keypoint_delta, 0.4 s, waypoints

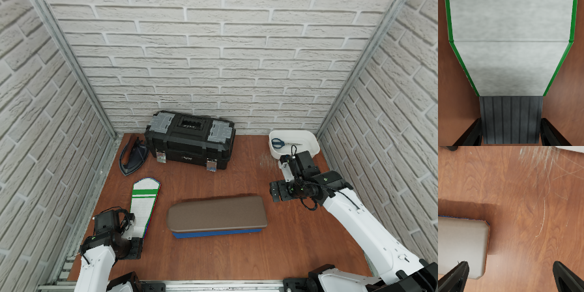R 255 675 344, -8 91 41, 98 0 20, 93. L -306 834 174, 0 99 16, 100 0 3, 56. Camera 864, 2 78 63, 100 -2 0

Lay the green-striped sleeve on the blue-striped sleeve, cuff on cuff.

R500500500496499499504499501 L501499499497500501506501502
